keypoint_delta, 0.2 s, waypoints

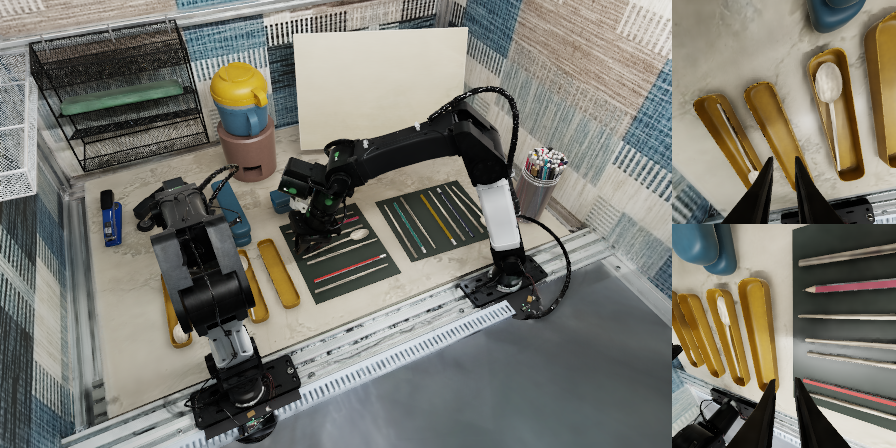R -71 778 634, -35 93 -7, 87 35 35, 22. L -269 779 561, -3 99 12, 100 3 3, 22. Camera 851, 0 74 67, 100 0 0

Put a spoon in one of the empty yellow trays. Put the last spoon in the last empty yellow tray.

R563493528493498500501501505 L526495512501501501492498506
